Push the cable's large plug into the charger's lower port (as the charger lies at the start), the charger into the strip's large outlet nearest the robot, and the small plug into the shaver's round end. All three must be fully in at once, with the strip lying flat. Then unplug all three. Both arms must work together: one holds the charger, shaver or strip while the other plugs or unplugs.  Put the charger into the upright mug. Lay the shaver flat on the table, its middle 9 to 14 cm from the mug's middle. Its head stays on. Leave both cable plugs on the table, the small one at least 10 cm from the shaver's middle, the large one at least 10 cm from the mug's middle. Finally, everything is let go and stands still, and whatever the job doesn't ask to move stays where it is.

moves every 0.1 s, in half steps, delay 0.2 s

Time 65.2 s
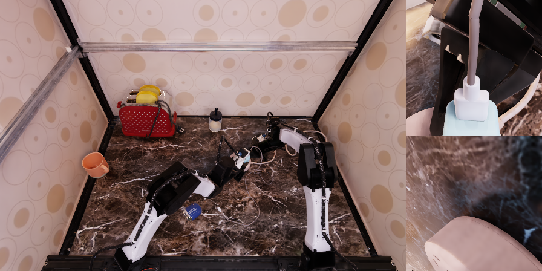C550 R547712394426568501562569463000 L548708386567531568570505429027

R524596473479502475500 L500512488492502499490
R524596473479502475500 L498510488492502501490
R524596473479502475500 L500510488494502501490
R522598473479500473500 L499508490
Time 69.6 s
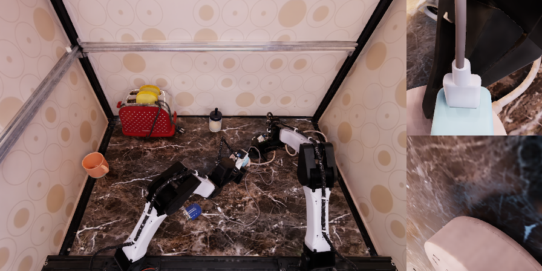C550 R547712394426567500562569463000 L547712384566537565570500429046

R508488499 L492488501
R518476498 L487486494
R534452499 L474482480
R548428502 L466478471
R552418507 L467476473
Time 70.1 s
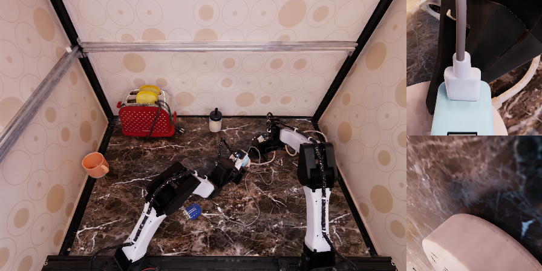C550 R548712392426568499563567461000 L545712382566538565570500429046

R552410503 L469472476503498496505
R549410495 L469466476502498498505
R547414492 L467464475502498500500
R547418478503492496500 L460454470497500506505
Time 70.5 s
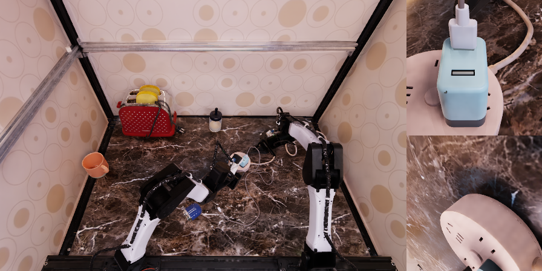C550 R557701395427568501562568462000 L539713376565542564570500429050

R547428462503488492500 L458442468493502509505
R535452436510480483500 L453436461490502515507
R523464420519476476500 L447442461485504518505
R511476407528470471500 L441460456483504524508
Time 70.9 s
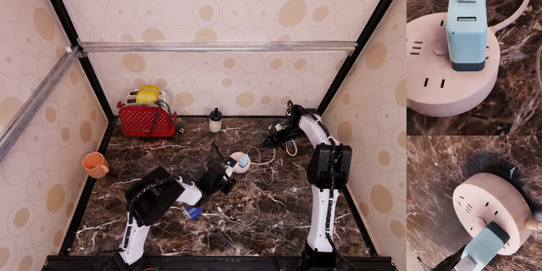C550 R564692392429570501566567465000 L532709368562552560569500428057

R510488413535468468500 L436478451478504529505
R504500424541466467500 L432484449476504531507
R501508432541464467500 L430484450476504531505
R497512435541466467514 L432480452476504531506
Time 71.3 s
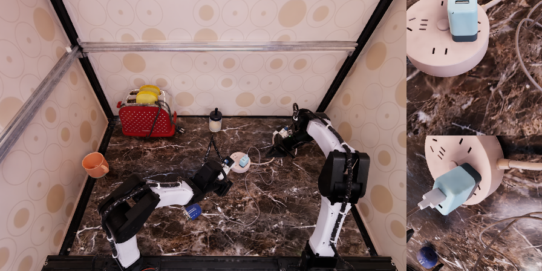C550 R566689374440580500578559482000 L523703359556566551567501426066

R494510439543466467507 L433476457478504529500
R495506465533476476500 L457474478487502518500
R481508473533478482500 L462474483490502515500
R469518476530478484505 L464478485490502515500
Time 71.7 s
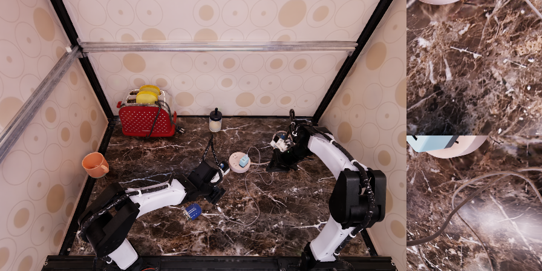C550 R565690359452588503588548504004 L513703349544581539565501424072

R457526462528478484505 L465474487492502513500
R449518461530478484508 L467470488492502511507
R448514469534480486505 L467472488492502511507
R443516470532484488500 L465474487492502513500
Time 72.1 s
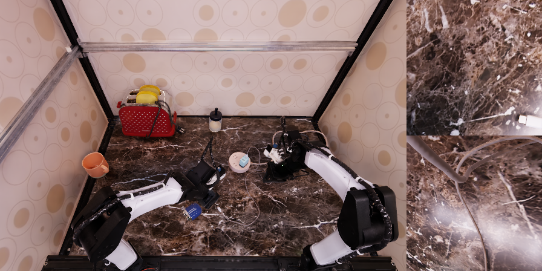C550 R559695350458591508590539521011 L506704343536589530563501423075

R459512488525490491500 L478474497497500508500
R459512488525492491505 L478476497497500508500
R454514484527492492505 L476476495497500508500
R444518466528488490500 L471476492495502509500
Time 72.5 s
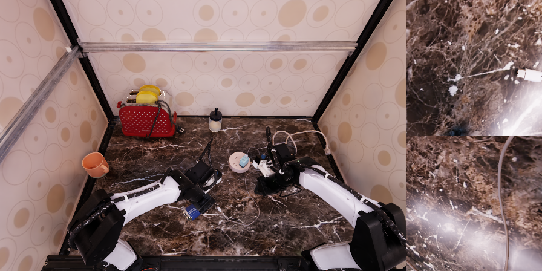C550 R552698343463592514589531535015 L500704338528594522562500422078

R454508482523492493500 L480474499
R455506490525494495506 L480474499499500506506
R452510485527494494506 L476476495497502508506
R442516468529490492500 L473478490494502511500
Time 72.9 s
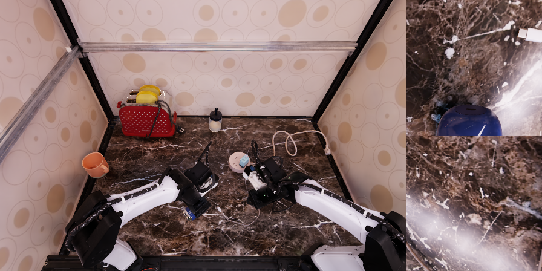C550 R545701335466592519586522546020 L495704334521597515561499421081

R452508479523494495500 L480478499499502508500
R459504492525498497500 L482478500499500506500
R462502497525500497500 L482480502499500506500
R459506488523498497500 L483478504499500506500
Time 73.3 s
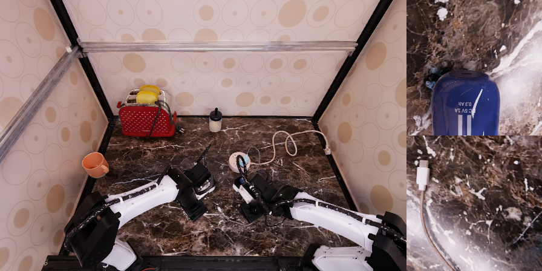C550 R538705327469592524582513556023 L491704329514599509560498420084

R461504489518498498500 L485478506501500504500
R468502498516502500500 L488480511504500503500
R473502504514504500500 L492482513
R477506503512504500500 L496482516506500499500
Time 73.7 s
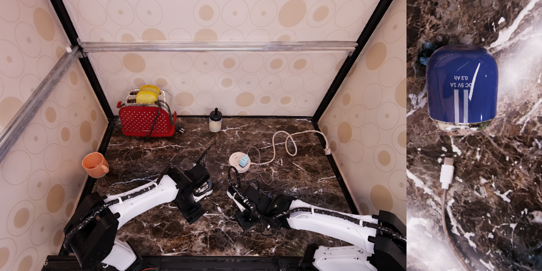C550 R533706322470590530579506561023 L488704326509600504560498420084

R479506503510502499500 L498482516506498499500
R480506501508502499500 L496484516504498501500
R478506501508502499500 L496484516
R478506499508500499500 L498484516506498499500
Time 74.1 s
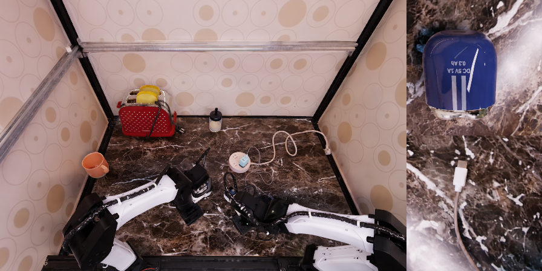C550 R531707321470590533578503563023 L486704325507600502559497419084

R480504501508502499500 L500484518506500499500
R485502506508502501500 L503484521508500497500
R489502509506504501500 L505484523508500497500
R488502511504504501500 L507484525509498495500
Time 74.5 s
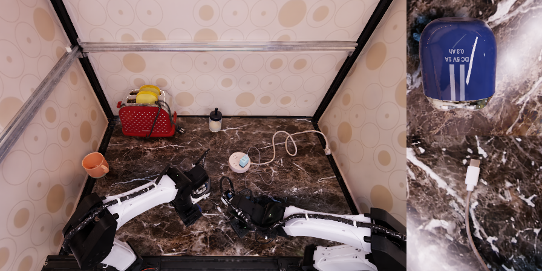C550 R529708319471589534577501564023 L485704324505600500559497419084

R489502509 L507484525509498495500
R489502509 L507484525509498495500
R489498509 L507486521509498495500
R489494507 L506490517506500497500
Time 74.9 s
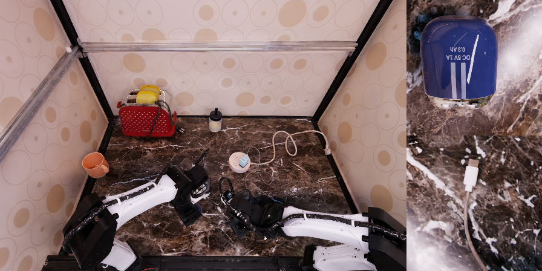C550 R529709319472589535577500563023 L485703325506600501559497420084

R491492505 L505494511
R492492503 L503496508
R494494503 L503498504
R496496501
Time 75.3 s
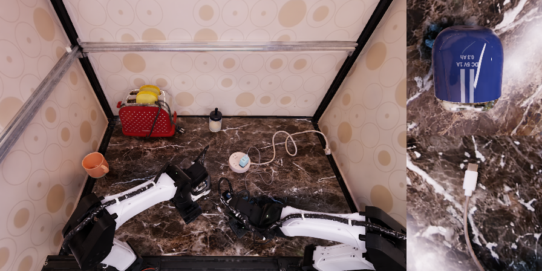C550 R528708320472589536578499563023 L486702326507600503559498419084

hold
hold
hold
L503512504498500502500
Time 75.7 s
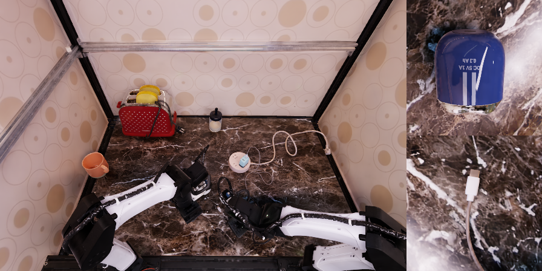C550 R528708320471588536578500563023 L486702327507600503559499419084

L507524507497500506500
L512550514493500509500
L516572518490502515500
L514576516490502513500
L512568514495502509500
L511554508
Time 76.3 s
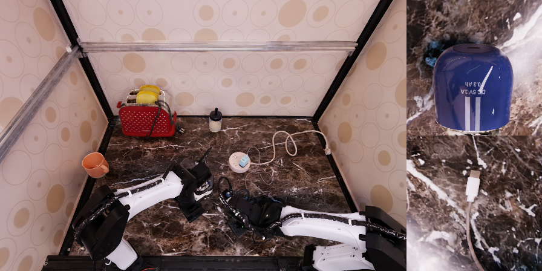C550 R528708320471588536578500563023 L487710329501600499559499419084

L508552503
L501548496
L495546489493500505500
L492536487493500505500
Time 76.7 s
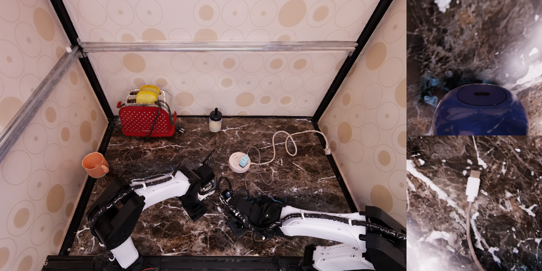C550 R528708320471588536578500563023 L490715332502600501559500419084

L492528485493500505500
L490526483493500505500
L488524482493500507500
L489524480491500507460
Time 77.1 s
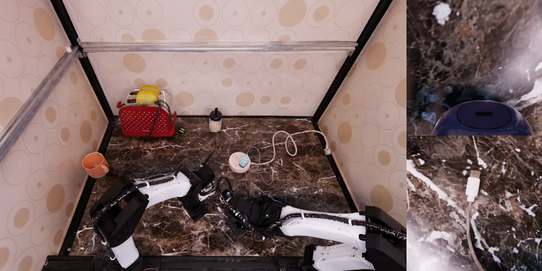C550 R528708320471588536578500563023 L490717333503600502559500419084

L489522480491500507460
L488520482493500507460
L488518484493500505460
L488518486493500505460
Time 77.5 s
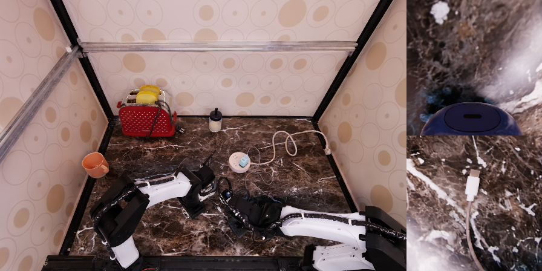C550 R528708320471589536578500563023 L490717332503600502559500419055

L488518486493500505460
L487508488493500505490
L487498490493500505490
L487476494495502505490
L486454500497504504490
L485442510508510501490
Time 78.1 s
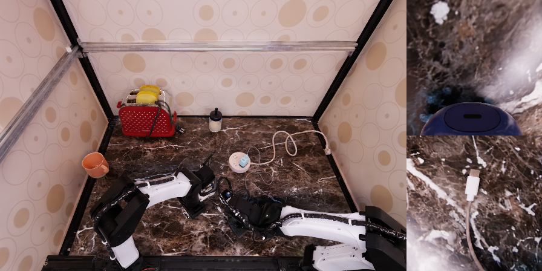C550 R528708320471589536578500563023 L490717332502600501559500419055

L491434523519516492490
L494436529532524486490
L496444532538528485490
L494456531540532485490
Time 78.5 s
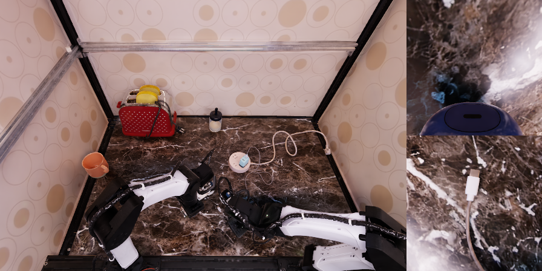C550 R528708320471589536578500563023 L488711333504600506554503416055

L497460536543532484490
L502458543547534482490
L506452545549534478490
L510450548551534479490
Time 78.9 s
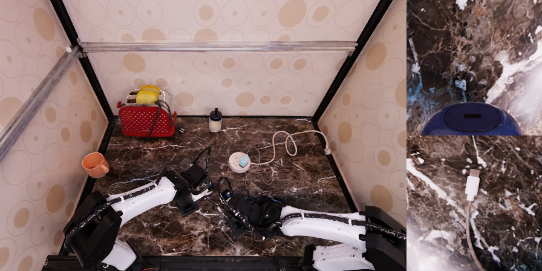C550 R528708320471589536578500563023 L486707335511597520542514410055

L511448550551534479490
R497502504500502500500 L515446551552534477490
R495506507498504500500 L517444551552534477490
R486512514494508497500 L518442549554536475490
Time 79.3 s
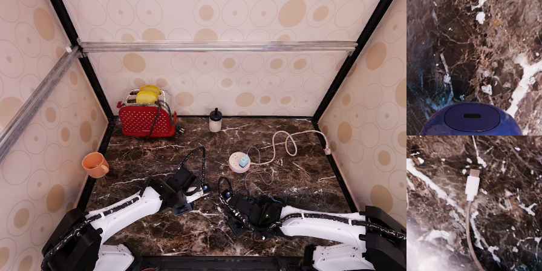C550 R528708320471589536578500563023 L484704338523591536529529409055

R479516521493514495500 L522438547554538473490
R474516525491518495500 L524436546552538473490
R481518524489518494500 L529434542550536474490
R491514521490516497500 L531436538544532476490
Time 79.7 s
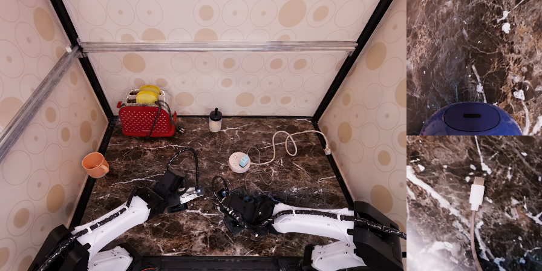C550 R524710322475590535580499560023 L482702342535581548519543412055

R496514518490516497500 L530438532541528479490
R498514514492514497500 L526440530537526479490
R496514514492512497500 L523440525535524480490
R498514514492512497500 L521440525535522480490
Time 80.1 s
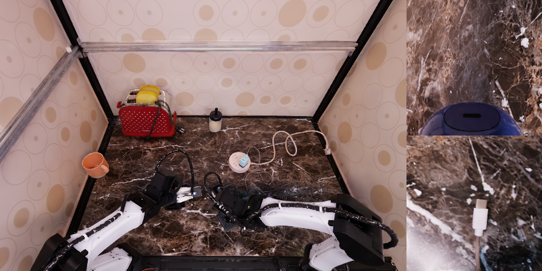C550 R521712325479592533583499555023 L483699345545572553512553416055

R503510510492510497500 L521444521531518482490
R501510510494510497500 L521446521529518482490
R501510508494510497500 L519446521528518484490
R503510508494510497500 L518448519526514485490
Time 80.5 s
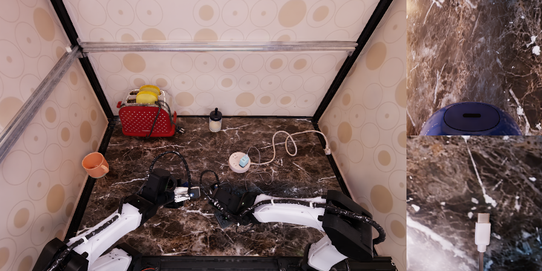C550 R519713327481593531585500553023 L484697347552566554509559420055

R507508505494508497500 L518452515522512487490
R510506503496506497500 L518454513520508487490
R510504503496504497500 L517456512518506488490
R510504503 L515458512516506488490
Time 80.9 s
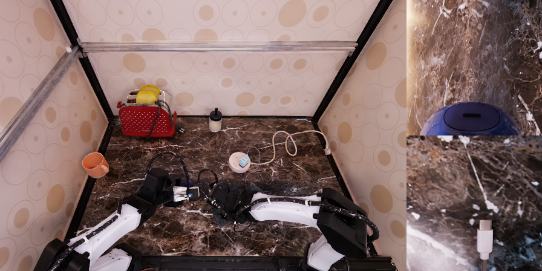C550 R519714327482594531586500551023 L484696348555563555507562422055

R508504503 L515458512516506488490
R508504503 L513462510513504490490
R504504501 L509472509511502493490
L505484505504502497490
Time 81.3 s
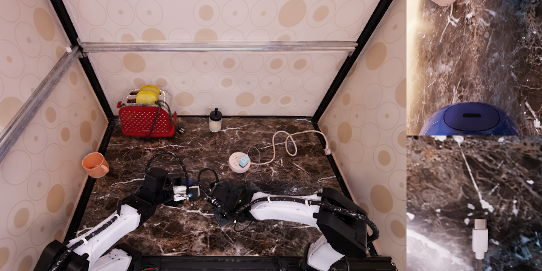C550 R519714328483594530587500550023 L485693349558558557508565425055

L502494502
hold
hold
hold
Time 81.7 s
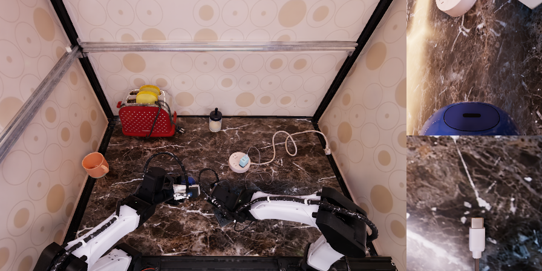C550 R520714328484594529587500550023 L486691349560556557508567426055

hold
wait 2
R497506508
R496512514
R494516517502502500500
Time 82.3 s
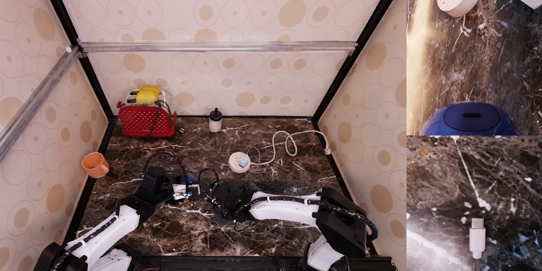C550 R520714328484594529587500549023 L486691349560555558509567427055

R490516517 L498504500
R486510516
R485508518
R487506518
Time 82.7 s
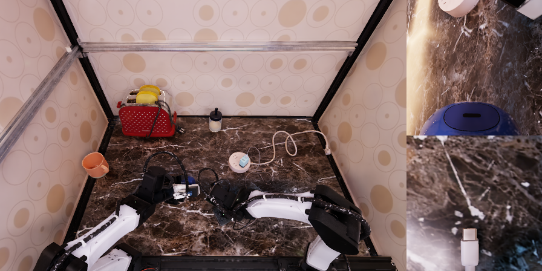C550 R520718329486595529588499548023 L486691349560556558509567426055

R488508515
R488510511
R489506509
R491502507
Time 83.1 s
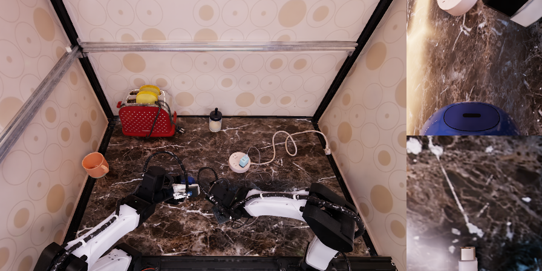C550 R519719331486595529588499547023 L486691349559556558508567426055

R493498505
R493498505
R494498503
R496498503
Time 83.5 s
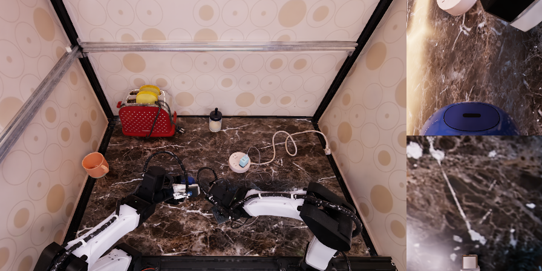C550 R518720332485594530588499547023 L486691349559556558508567426055

hold
hold
hold
hold
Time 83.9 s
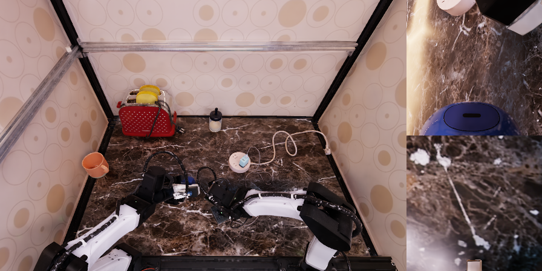C550 R518720332484594530587499548023 L486691349560556557508567426055

hold
R502506498
R502512498
R502512498
R504514497
R507512495498500498476
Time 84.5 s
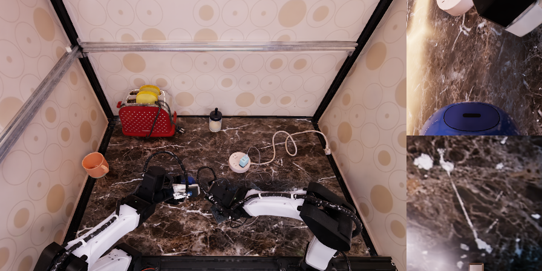C550 R517720333483594531587500549023 L486691349560556557508567426055

R509512495496500497476
R509512493496500497492
R509512493496500497492
R509510493498500498492
